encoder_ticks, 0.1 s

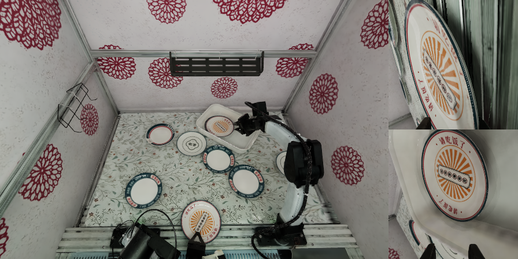R joints 6 115 90 -29 -23 66, 506 -179 136, 52 45 -73, -56 -46 -69, 27. L joints -121 116 58 -63 -49 -37, -9 48 27, 82 -13 -56, -55 10 -83, 37. Camera -132 63 881, 64 -1 -77, -1 -100 0
2116,3359,3077,1717,1791,2794,27,670,3363,2708,1330,1493,1629,37

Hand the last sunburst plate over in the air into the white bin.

2115,3194,2969,1631,1648,2647,46,674,3367,2707,1354,1483,1648,33
